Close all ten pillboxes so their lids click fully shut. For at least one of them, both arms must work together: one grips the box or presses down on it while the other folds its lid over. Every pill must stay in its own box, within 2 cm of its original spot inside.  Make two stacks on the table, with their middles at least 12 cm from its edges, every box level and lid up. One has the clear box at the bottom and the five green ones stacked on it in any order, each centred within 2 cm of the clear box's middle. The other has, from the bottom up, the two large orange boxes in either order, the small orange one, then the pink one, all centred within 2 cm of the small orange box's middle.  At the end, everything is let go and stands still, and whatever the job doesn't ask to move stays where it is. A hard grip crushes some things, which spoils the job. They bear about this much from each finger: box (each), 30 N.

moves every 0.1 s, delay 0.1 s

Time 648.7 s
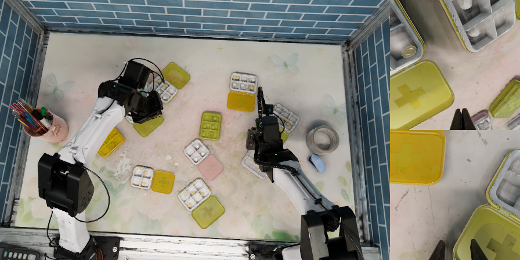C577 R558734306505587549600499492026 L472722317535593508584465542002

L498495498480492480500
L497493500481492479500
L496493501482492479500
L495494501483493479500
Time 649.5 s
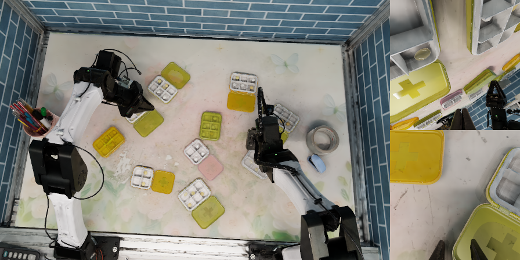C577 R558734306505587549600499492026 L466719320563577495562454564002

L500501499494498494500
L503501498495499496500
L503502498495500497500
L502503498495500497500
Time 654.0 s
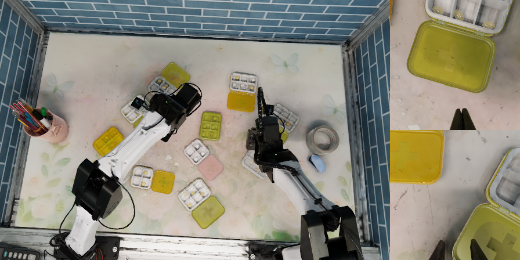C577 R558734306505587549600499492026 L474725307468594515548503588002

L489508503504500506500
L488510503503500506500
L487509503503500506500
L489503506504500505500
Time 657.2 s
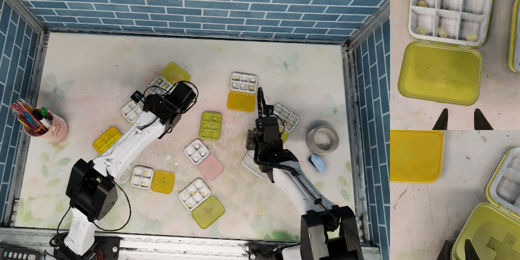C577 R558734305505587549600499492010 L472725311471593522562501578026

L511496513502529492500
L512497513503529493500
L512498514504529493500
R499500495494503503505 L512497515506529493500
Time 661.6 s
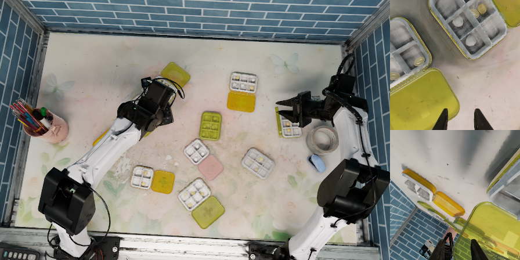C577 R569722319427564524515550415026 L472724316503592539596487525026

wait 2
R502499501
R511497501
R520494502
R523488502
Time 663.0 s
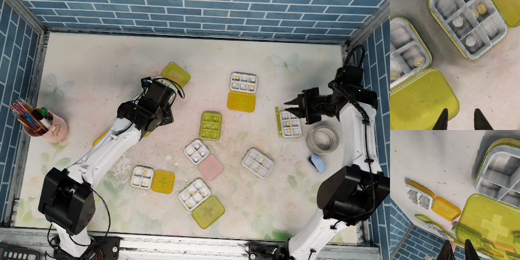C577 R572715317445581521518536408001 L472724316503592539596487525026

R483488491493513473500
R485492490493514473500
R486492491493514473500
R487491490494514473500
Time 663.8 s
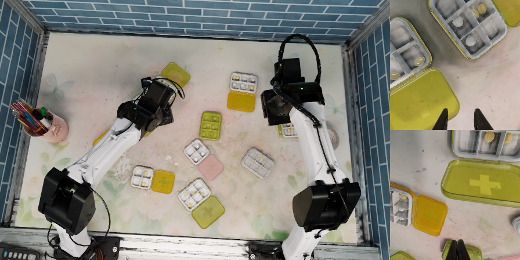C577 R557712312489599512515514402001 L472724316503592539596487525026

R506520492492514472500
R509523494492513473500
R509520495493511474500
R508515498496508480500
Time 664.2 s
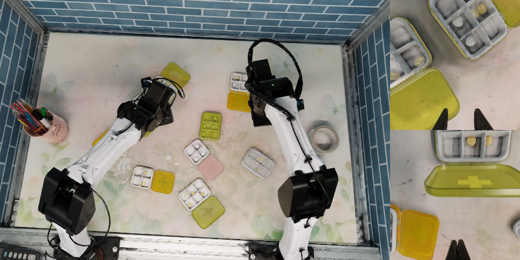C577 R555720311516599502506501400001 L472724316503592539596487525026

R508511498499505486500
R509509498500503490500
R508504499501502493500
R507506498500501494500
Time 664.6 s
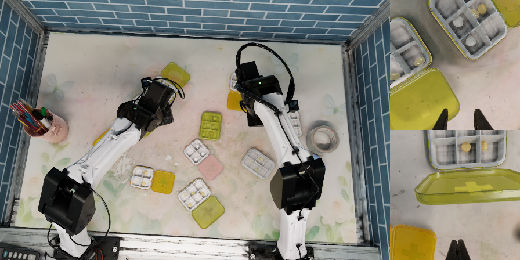C577 R555723311524597500503499400001 L472724316503592539596487525026

R507509497499501495500
R508510496499501495500
R509511496499501496500
R510511497499501496500
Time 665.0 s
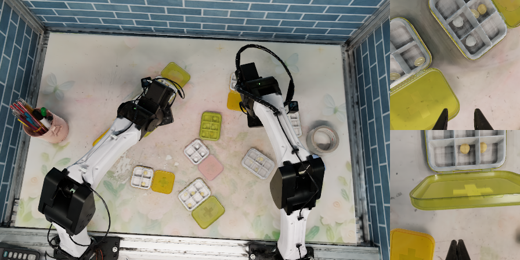C577 R556725310525597499503498400001 L472724316503592539596487525026

R508508498500500496500
R508504499501500496500
R507503499500500496500
R507500500501500496500
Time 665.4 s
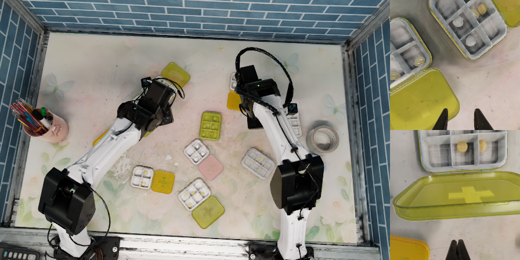C577 R556727309525597498502497400001 L472724316503592539596487525026

R506498500501500496500
R506498500501500496500
R506499499500500497500
R504499499
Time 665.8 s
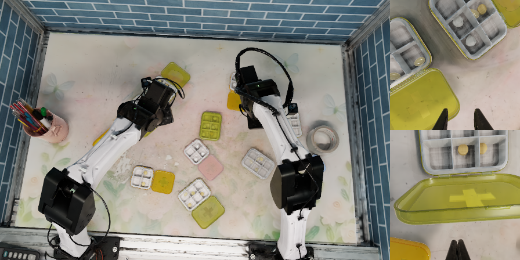C577 R557727310527596499503498400001 L472724316503592539596487525026

R502498500
R501499499
R500499499
hold
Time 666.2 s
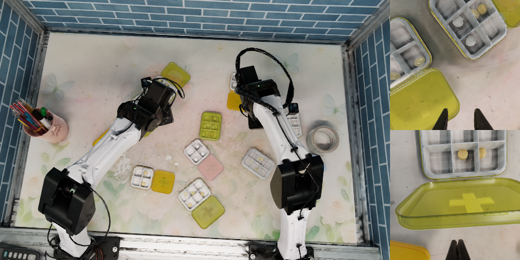C577 R558727309529596498502498400001 L472724316503592539596487525026

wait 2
R506497500 L500507500
R511495501 L501515501
R516493501 L501520501
R518491501 L500526500
R515488501 L499529498
R511485501 L499529498
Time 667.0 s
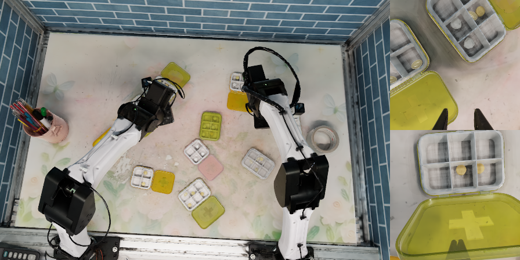C577 R564728309529596496500496400001 L473726316504591540596485525026

R509481502 L499525499
R509478502503498500500 L499523499
R511476503503498500500 L499522498497499501500
R512475503503499500500 L498522496496499501500
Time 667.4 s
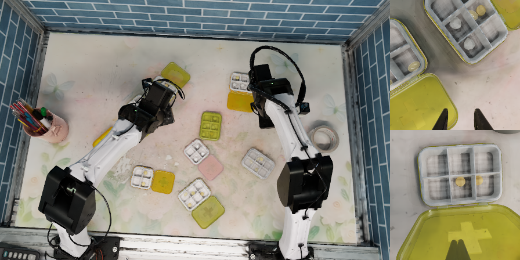C577 R566727309528596496501495400001 L473726317504591541596484525026

R514476504503499500500 L498522496496499502500
R515478504503498500500 L498521496496499502500
R519480504503498500500 L498519496496499501500
R521481505503498500500 L498512496
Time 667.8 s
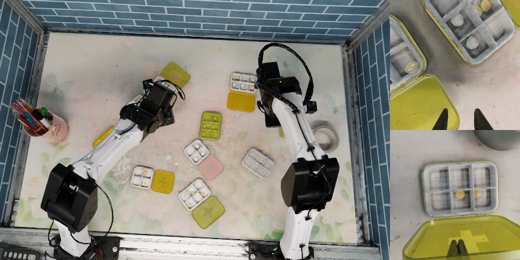C577 R571724310528596495500495400001 L473730317503592539596486525026

R526485505503498500500 L500503499
R530489506503498500500 L501498501
R529496507504497500500 L501498502
R525501507504497500500 L501498501
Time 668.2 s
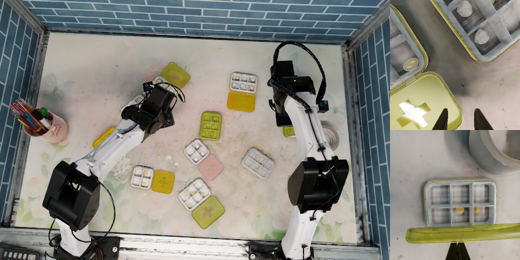C577 R581724310528596494499494400001 L472732316502592538596487526026

R517503507504497500500 L501498500
R510503509505497500500 L501498500
R506503509505497500500 L501498500
R505504508504497500500 L501498500
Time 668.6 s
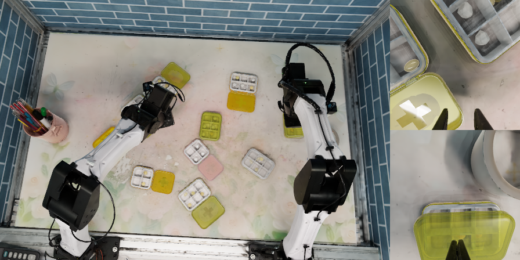C577 R586727310528596495500494400001 L472732316502592538596487526026

R505505508504498500500 L501498500
R505504508504499500500 L501498500
R504506507503499500500
R503506507503499500500
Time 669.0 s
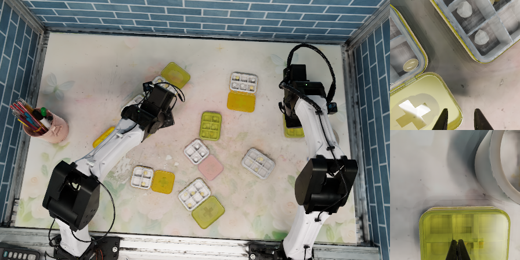C577 R587729310528596496501496400001 L472732316503592538596486526026

R502507506
R502508505
R502507504
R501507504
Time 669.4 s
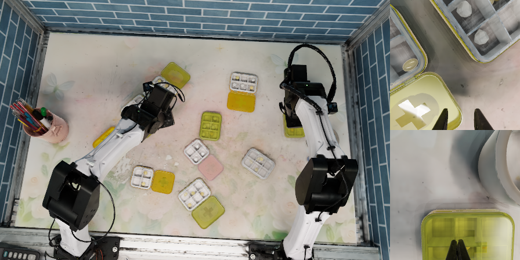C577 R588730311529596497501497400001 L473732316503592538596486526026

R501507504
R501507504
R501507503
R501507503
R501507503
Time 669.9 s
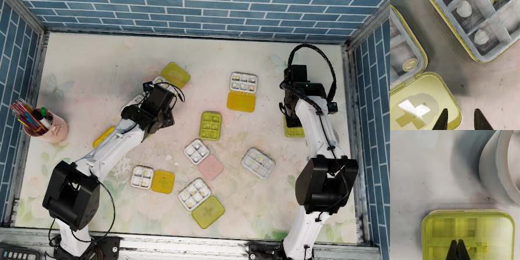C577 R588730311529596498502497400001 L473732316503592538596486526026

R500506502
R500506501
R500506501
R500506501
R500506501
R500506501
R500506501
R500496501 L500499501
R500486501 L501499502
R500473502 L501499502
R500461503
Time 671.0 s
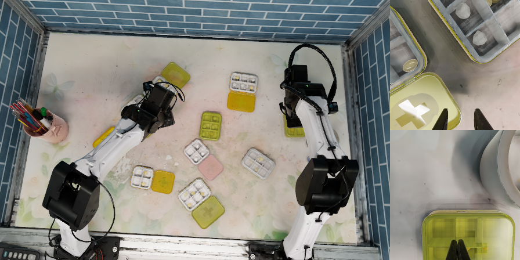C577 R589729311529596498502498400001 L473732316503592538596486526026

R497466501492477501526 L499502499500500501479
R496478496482455501526 L499503499500500501479
R496489493474437500513 L499503499500500501490
R496490495472428500500 L499503499
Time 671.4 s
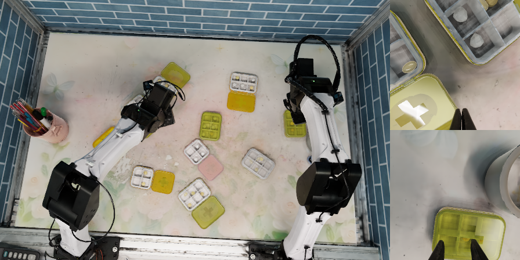C577 R590722313530595498524491403026 L473731317503592539595486526002

R496490498471423501500 L499503499
R496490499471421501500 L499503499
R484490508485437502500 L500502493493500497500
R472489519500454505500 L501501487487499492500
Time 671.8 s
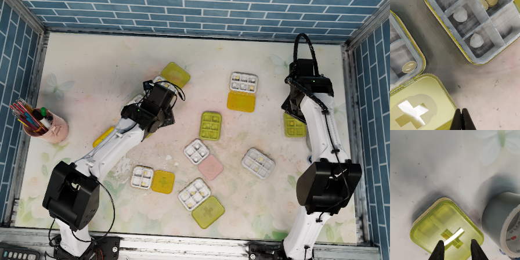C577 R592722314532594494579469447026 L473731317503592538595486526002

R459488523510468508500 L502496487483497487500
R448481526517474510500 L502492491481495484500
R453475525517480509500 L503494493484496487500
R452474525519481510500 L504497493484496486500
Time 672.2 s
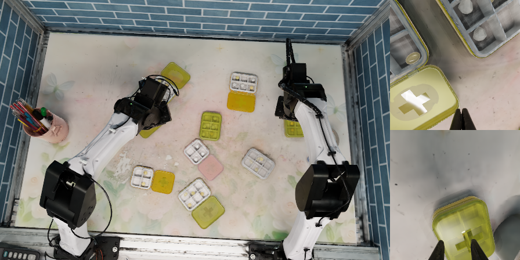C577 R584725317527596502593474475026 L472728316512595528593479531002

R452476524519482510500 L504499491482496485500
R460479518516486509500 L503501492484497487500
R454478520517484509500 L501497496485496486500
R449477522518482510500 L501495496484496484500
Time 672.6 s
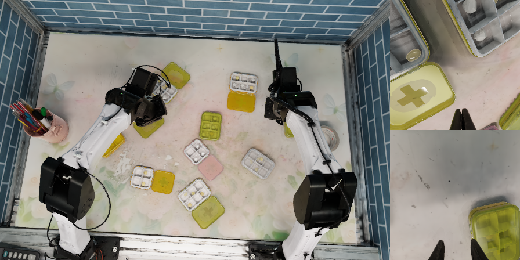C577 R574724320520597516598482487026 L472725316522596518588472538002

R458477519516485509500 L504497496486497487500
R453476520518483510500 L502496497485496485500
R450477521519482510500 L502496495484495483500
R458477518517485509500 L503498495486496486500
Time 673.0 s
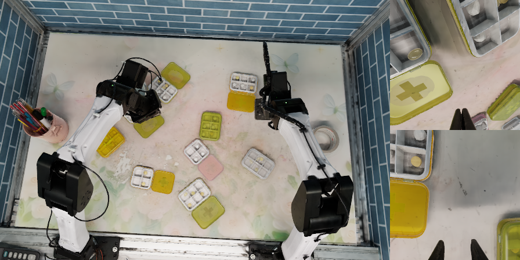C577 R564725323511596527599489499026 L471722317534594510583466544002

R453476521518483509500 L501497497486496485500
R450476522520481510500 L501495498485496483500
R444477520521479510500 L500494499484495479500
R439477520522477511500 L497494500483494478500
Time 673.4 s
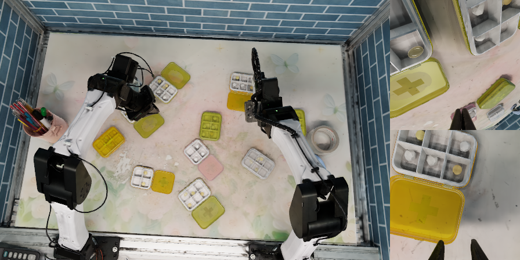C577 R554727326502593537599493512026 L470720318545589503575460552002

R440477521522477511500 L496496499483494478500
R443477520522478511500 L497496500484495478500
R453480515517482509500 L497500500486496482500
R461485509512486508500 L496502501489496486500
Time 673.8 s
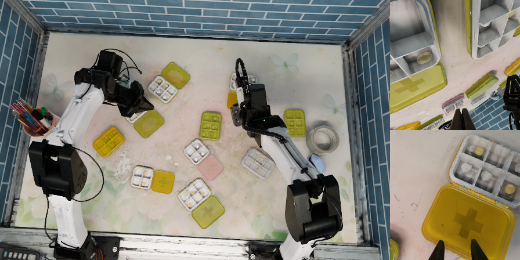C577 R539730328486587548595497532026 L465719321562579497562454564002

R470484508509490506500 L499502499492498490500
R477484506507493505500 L502500497495499492500
R481484506506494505500 L505499496496500494500
R483485505505495505500 L506499496496501494500
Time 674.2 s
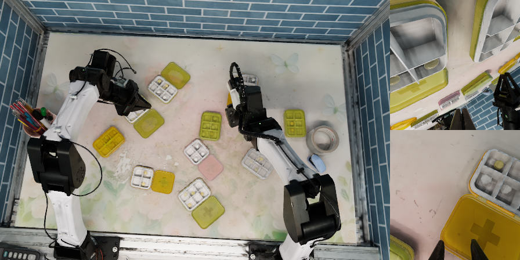C577 R536729329483585551593497536026 L464720322565576495558454567002

R483485505504495504500 L505500496496501495500
R484485505504496504500 L505500497497500495500
R486486505504496504500 L503501497497500496500
R489486505504497503500 L502501498498500497500
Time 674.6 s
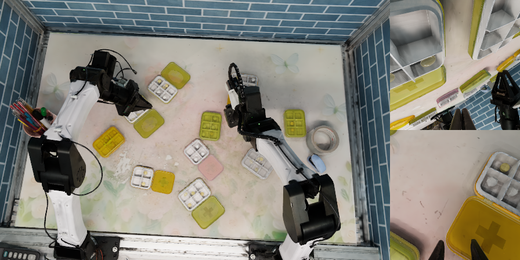C577 R533729329479584551592499539026 L465719322568573494557453567002

R494487506504499502500 L501502498
R498489505503500501500 L500503499
R499490504 L499502499499500501525
R500493502 L499501499500500501525
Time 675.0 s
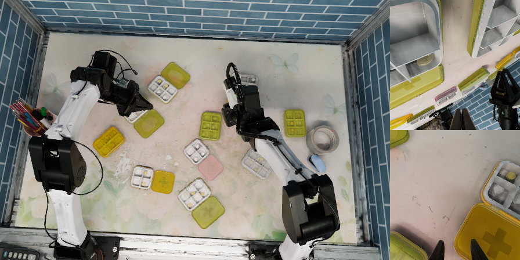C577 R532728330477582552592500540026 L466719321569572493556453568007

R501495501 L499500500500500501515
R501497500
hold
hold
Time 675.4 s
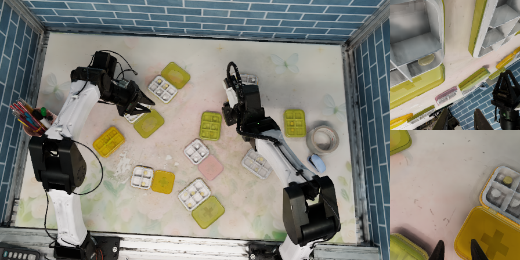C577 R531726330477582553592500540026 L465720321569572493556453568026

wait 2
L491498505
L483495510
L480489512
L480485510
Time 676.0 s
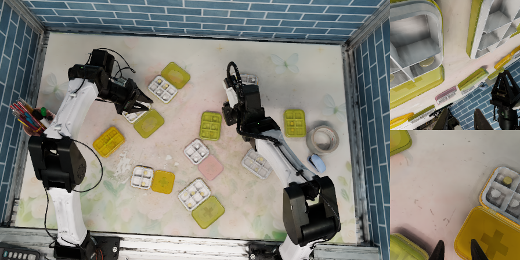C577 R531726330477582553592500540026 L463718324569572494556452568026

L489485501499499505500
L497485495498497509500
L503487489499494516500
L506481488501491521500
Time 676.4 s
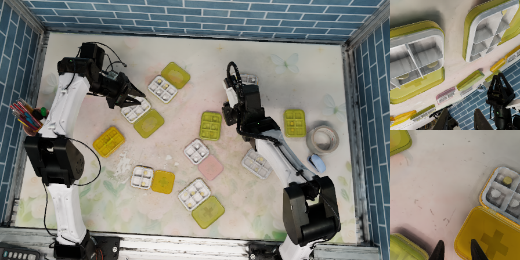C577 R531726330477582553592500540026 L458717326565576495556457570026

L511474485505490525479
L513470488509488526479
L512477488509487527490
L510485489508485527500
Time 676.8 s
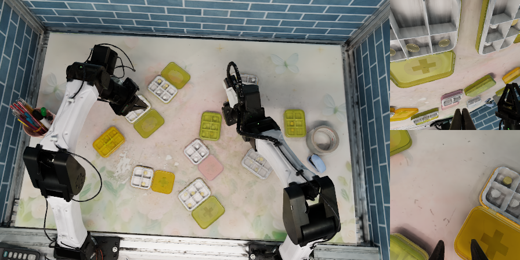C577 R531726330477582553592500540026 L463712318545589499562470573002

L509491489508484528500
L507493488508484528500
L507491487509484528500
L506489488510484527500
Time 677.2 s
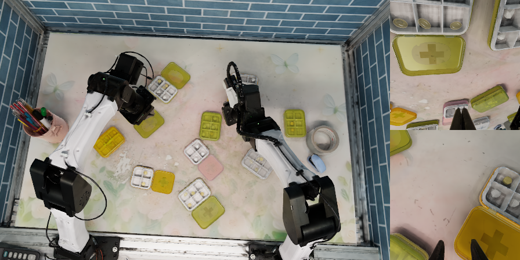C577 R531726330477582553592500540026 L469713313523597503562483576002

L502494489511484527500
L499498490510484527500
L494503494510484527500
L491509496510484528500
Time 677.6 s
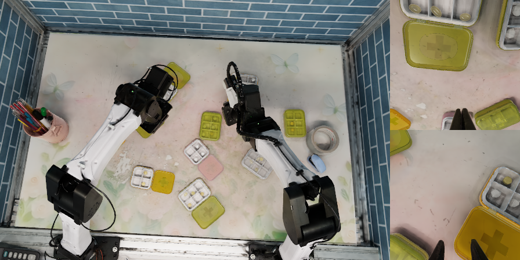C577 R531726330477582553592500540026 L473715309497599511558493581002

L491515501509486527500
L491519503508487526500
L491518504507490519500
L491513505507492514500
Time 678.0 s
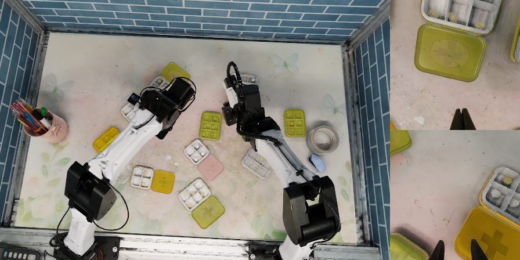C577 R531726330477582553592500540026 L474721308474595514551501586002

L491508505506494509500
L493505504505496507500
L493507503504497505500
L493508503503498505500
